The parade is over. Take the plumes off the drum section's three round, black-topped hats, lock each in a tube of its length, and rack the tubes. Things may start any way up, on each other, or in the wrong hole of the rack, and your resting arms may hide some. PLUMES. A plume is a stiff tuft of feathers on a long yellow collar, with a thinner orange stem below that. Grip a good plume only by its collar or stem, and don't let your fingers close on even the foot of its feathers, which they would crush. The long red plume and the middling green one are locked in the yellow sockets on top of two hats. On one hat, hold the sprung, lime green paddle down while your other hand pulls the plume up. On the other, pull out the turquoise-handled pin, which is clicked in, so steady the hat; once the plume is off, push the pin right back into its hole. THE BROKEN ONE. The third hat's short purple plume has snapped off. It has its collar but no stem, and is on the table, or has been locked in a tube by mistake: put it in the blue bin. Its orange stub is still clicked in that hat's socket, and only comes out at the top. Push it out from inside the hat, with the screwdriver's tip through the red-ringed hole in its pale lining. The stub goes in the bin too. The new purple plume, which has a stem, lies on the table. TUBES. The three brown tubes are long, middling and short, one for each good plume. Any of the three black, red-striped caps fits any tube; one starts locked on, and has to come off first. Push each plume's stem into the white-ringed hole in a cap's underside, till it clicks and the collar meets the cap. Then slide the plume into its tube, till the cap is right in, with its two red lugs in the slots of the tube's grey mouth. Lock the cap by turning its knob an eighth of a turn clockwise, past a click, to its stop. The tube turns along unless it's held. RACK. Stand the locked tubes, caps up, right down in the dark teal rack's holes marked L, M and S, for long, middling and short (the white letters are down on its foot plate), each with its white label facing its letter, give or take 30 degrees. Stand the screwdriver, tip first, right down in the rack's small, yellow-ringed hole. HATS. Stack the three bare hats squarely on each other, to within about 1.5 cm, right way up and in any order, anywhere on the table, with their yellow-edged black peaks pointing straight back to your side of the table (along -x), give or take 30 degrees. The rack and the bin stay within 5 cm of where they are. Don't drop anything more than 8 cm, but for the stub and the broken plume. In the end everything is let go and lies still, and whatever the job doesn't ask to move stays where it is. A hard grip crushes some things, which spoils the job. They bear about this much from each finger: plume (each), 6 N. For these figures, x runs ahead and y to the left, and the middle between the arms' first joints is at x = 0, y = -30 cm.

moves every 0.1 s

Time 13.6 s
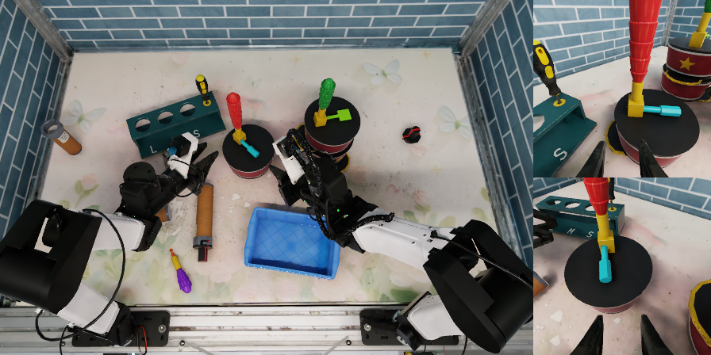C568 R502689337444546568577500563033 L467685344563519575577499436032

R477490509504494503500 L519489504505509497500
R480490507504494503500 L517489503505508497500
R481489507504495503500 L515490502505507497500
R481488506504495503500 L514491502504507497500
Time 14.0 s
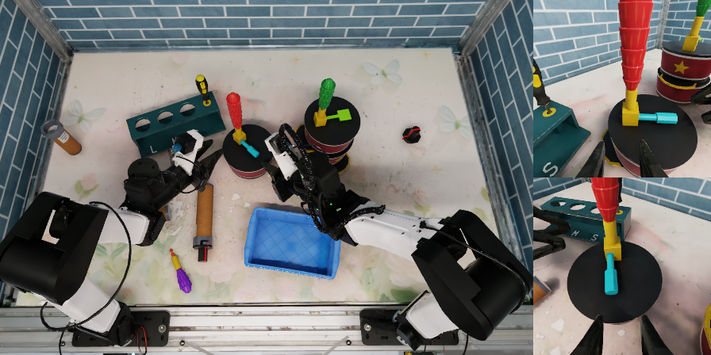C568 R499689339441546567575500566033 L470685345566517573574499433032

R482488506504495503500 L513491502504507497500
R482489506504495503500 L513490502504506498500
R484490505504496503500 L512491501504506498500
R487490504504496503500 L510492500504505498500
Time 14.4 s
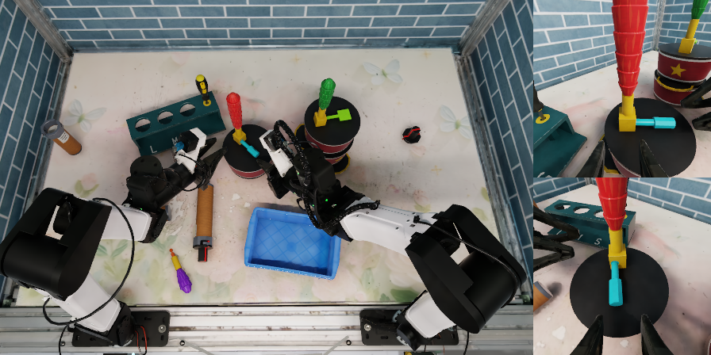C568 R496689340440545565574500568033 L472685346568515571572499431032

R489490503504497503500 L509493500503505498500
R490489503504497503500 L508492500503504498500
R491490503503498503500 L507491500503504498500
R491489503503498503500 L507492500503504498500
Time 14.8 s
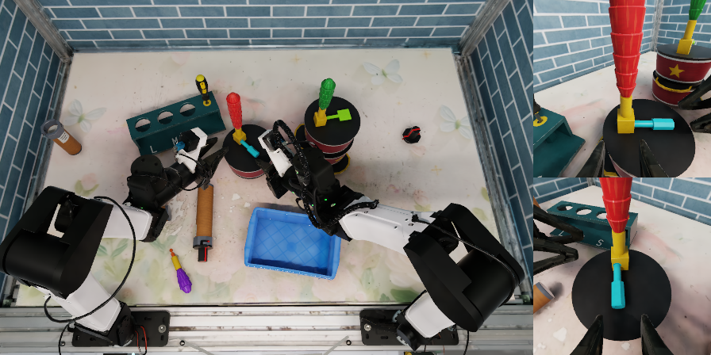C568 R495688340438544565573500569033 L473684346569514570571499430032

R492491502503498502500 L506493499503503499500
R495494501 L504496499
R498498500 L502498499
hold
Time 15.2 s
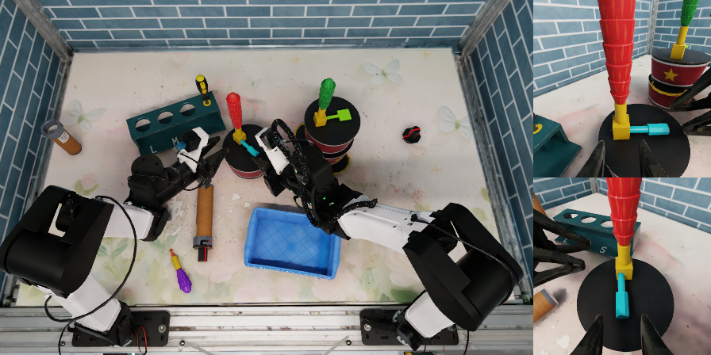C568 R493686341437542565572500570033 L474683346571512569569500428032

hold
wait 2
R495507505 L505507506500499500500
R492512509500499500500 L509512511499498501500
R491513509 L509513511499497501500
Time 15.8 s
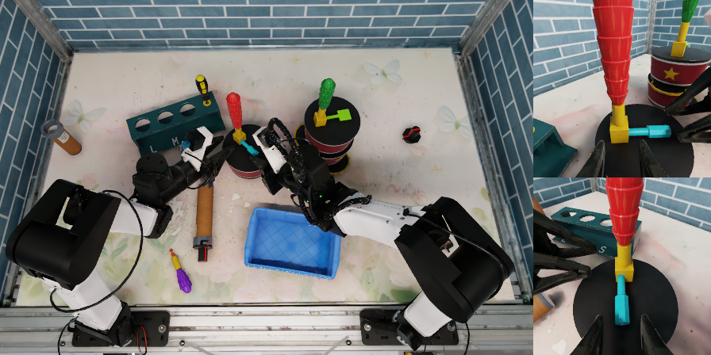C568 R492689342437543564571500570033 L477685347572513568569500427032

R494509506 L508508512500496501500
R496502504 L505503512501496500500
R496498504 L505501513501496500500
R497499504 L504502512500496500500
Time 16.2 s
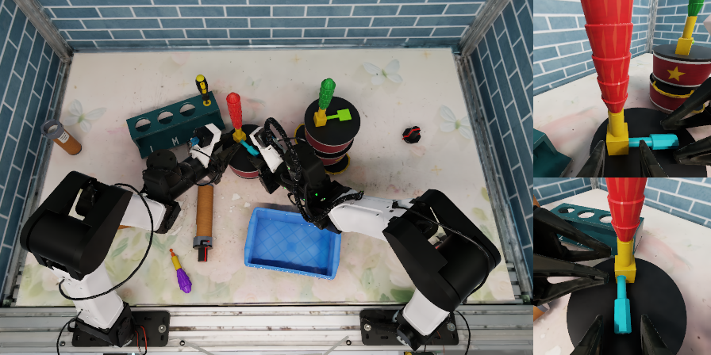C568 R490691344436542564571500571033 L480686350572513569569501428032

R498500502 L502502508500497500500
R499501502 L501503507499497500500
R499502502 L501504507499497500500
R498502502 L502504508499497500500
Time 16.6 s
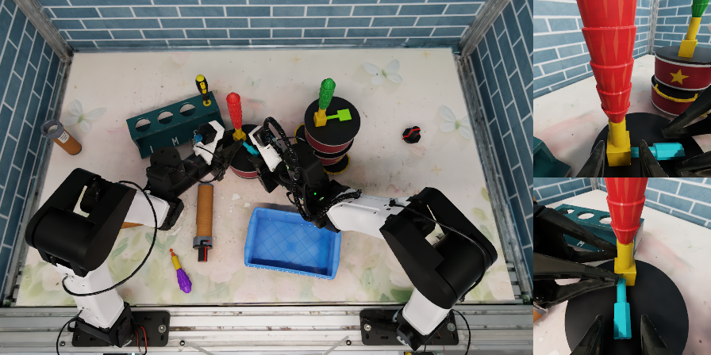C568 R490691344436542564571500571033 L481686352572512569569501428032

R499502501 L502504507499497500500
L501504506498497501500
L500503505498497501500
L499504504498497501500
